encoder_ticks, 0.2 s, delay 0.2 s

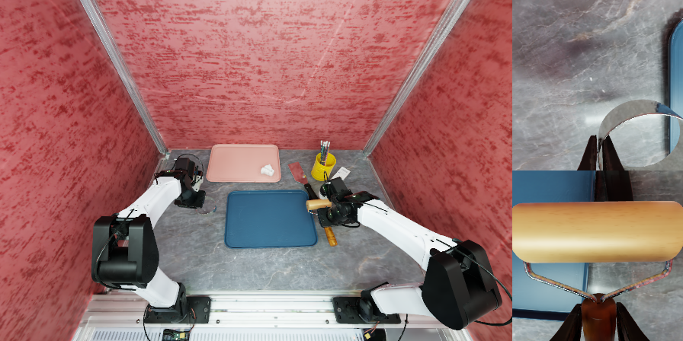R joints 19 84 54 -46 2 12, 281 -214 86, 25 3 -97, 13 -99 0, 28. L joints 0 96 69 -50 1 7, 343 295 95, 22 -2 -98, -13 -99 -1, 4. Camera -52 59 797, 63 -1 -77, 0 -100 1
2268,2999,2667,1524,2072,2183,28,2043,3137,2831,1478,2063,2124,4

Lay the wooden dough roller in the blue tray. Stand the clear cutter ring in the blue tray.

2315,3050,2706,1529,2023,1979,0,1897,3126,2800,1480,2066,2125,0
